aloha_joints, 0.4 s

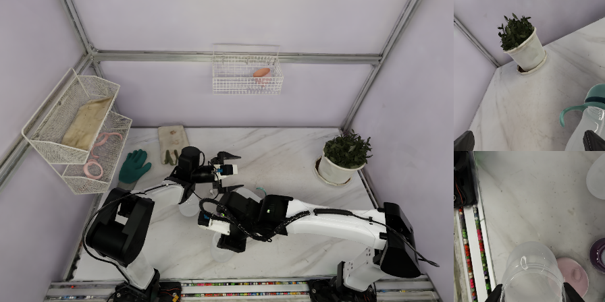R joints 69 92 74 -43 -5 -9, 124 74 149, 8 47 -88, 98 -18 0, 48. L joints -23 94 49 27 54 46, 332 17 197, 20 -96 -19, -86 -8 -51, 90. Camera -143 82 870, 65 -3 -76, -2 -100 2
[-0.404, 1.639, 0.850, 0.476, 0.935, 0.802, 0.96, 1.202, 1.606, 1.287, -0.750, -0.082, -0.152, 0.51]

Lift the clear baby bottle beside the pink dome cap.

[-0.404, 1.639, 0.850, 0.476, 0.935, 0.802, 0.96, 1.170, 1.546, 1.443, -0.924, -0.093, -0.158, 0.46]
